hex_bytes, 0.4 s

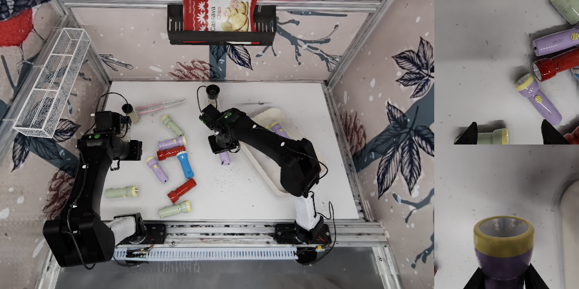R 36 812 403, -3 99 14, 95 -1 32, 37. L -298 759 356, 1 94 33, 100 -1 0, 61. Camera 911, 2 89 46, 100 -2 0

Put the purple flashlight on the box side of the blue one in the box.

7FFD1A7F38388AD6ACD6E800800800800800800573
